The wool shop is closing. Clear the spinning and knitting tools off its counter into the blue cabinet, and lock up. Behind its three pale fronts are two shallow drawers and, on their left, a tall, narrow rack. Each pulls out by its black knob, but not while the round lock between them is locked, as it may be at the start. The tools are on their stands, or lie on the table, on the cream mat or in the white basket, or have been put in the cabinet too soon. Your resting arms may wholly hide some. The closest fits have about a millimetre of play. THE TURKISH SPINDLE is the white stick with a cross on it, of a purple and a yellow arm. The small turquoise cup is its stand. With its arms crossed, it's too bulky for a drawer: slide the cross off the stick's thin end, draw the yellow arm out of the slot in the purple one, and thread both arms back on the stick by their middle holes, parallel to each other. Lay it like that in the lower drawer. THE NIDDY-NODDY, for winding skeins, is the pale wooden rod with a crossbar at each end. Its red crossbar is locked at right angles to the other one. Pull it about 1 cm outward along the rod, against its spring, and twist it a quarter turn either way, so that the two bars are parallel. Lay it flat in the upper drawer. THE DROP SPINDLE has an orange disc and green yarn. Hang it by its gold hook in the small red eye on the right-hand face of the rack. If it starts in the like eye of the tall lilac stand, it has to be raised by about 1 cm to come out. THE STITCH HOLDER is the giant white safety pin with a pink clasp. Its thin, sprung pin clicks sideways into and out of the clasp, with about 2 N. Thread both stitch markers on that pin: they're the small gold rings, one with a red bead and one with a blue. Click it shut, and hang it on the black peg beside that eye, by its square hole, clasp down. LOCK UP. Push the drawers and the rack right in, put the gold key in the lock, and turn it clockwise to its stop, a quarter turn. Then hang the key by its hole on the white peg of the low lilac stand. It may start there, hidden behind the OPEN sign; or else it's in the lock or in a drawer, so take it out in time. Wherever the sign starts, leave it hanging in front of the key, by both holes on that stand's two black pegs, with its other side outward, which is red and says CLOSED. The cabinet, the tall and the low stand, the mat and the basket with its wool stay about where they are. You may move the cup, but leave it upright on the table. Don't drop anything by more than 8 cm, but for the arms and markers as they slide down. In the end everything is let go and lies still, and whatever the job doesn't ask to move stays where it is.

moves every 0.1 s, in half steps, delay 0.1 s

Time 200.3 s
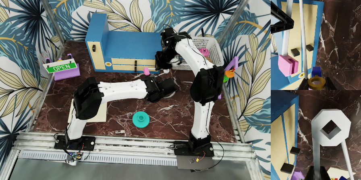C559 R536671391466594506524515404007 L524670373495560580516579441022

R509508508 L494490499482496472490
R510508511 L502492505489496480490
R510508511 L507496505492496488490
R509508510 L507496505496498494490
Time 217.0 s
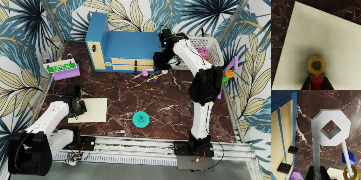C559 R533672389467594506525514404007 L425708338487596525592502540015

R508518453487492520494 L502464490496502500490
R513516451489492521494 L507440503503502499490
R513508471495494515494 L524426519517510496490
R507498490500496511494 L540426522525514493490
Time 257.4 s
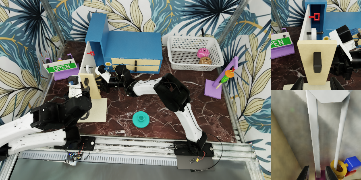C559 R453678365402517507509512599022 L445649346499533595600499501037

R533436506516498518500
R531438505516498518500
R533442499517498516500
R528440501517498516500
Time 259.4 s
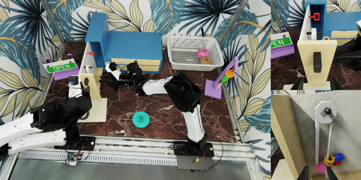C559 R463669366401509508508505600022 L445649346499533595600499501037

R499506502
R500508500
R500508500
R499506502
R499506502
R499506502
R498506499
R498504499
R515502506500510500500
R531498514499520502500
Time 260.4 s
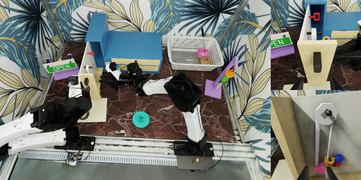C559 R463670366401509509509505599022 L445649346499533595600499501037

R558496512499530502500
R577478514503536503500
R573468517504534506500
R575466518506536507500
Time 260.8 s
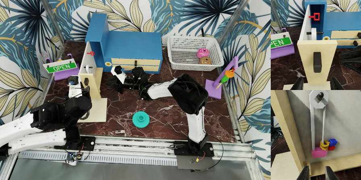C559 R474673365403513522523506597022 L445649346499533595600499501037

R579474515504536506500
R583486510500536504500
R587482512500538504500
R588478514500540504500
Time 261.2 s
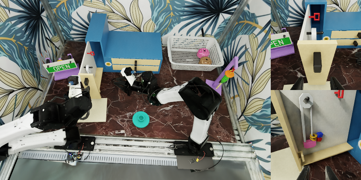C559 R486672365409514538539505592022 L445649346499533595600499501037

R586480514500538504500
R588482513500540504507
R590488513500540504507
R587492510500538504500
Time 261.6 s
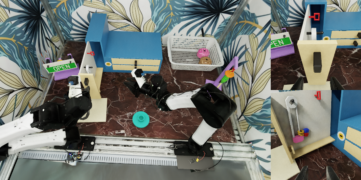C559 R500671364417516554555504583028 L445649346499533595600499501037

R589490511500540504500
R592490510498540504500
R589490511498538504500
R592496510497540501507
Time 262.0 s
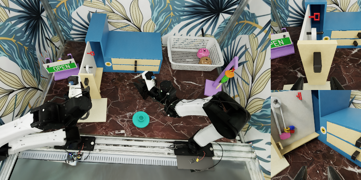C559 R513670364428514568569504572028 L445649346499533595600499501037

R593508508494540499507
R590514505493538497500
R593514506493538497500
R596514505493540497500
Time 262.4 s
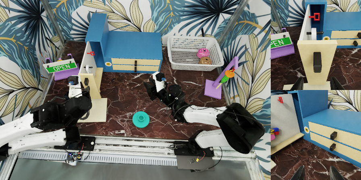C559 R527669364442515580581503558034 L445649346499533595600499501037

R591518503490538498500
R591518503490538498507
R593520502490538498507
R589520502490536498500
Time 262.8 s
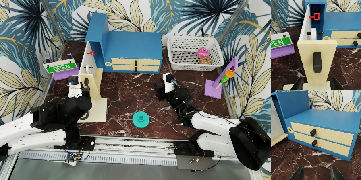C559 R540668364458515589591502542041 L445649346499533595600499501037

R591520501490536498500
R592518499492538499500
R588520499492534499500
R589518497492534499507
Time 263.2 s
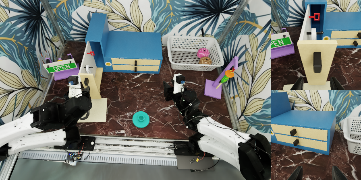C559 R554668363475515596597502525041 L445649346499533595600499501037

R590516498492536499507
R582514497492534499505
R584514498494534499500
R588514499494536499500
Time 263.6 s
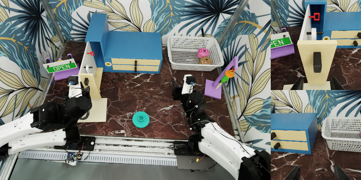C559 R567666363492515599600502508048 L445649346499533595600499501037

R586514498494534499500
R586510498496534500500
R587510497495534502500
R582510497495532502500
